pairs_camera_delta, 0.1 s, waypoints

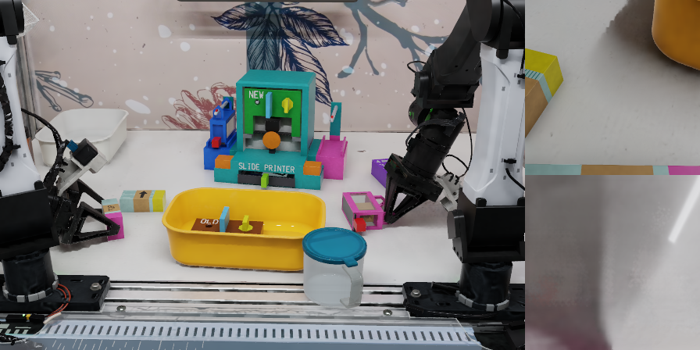R 217 67 1021, -42 86 30, 9 37 -93, 5. L -257 72 1009, 85 28 45, 34 36 -87, 76. Camera 467, 0 -93 -37

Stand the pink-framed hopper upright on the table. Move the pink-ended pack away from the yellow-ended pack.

R: position x=+0 y=-28 z=-10 rotation rx=+0.3 ry=-0.2 rz=-0.2 grip=-5 | L: position x=+0 y=-24 z=-20 rotation rx=+0.2 ry=-0.1 rz=+0.1 grip=-11
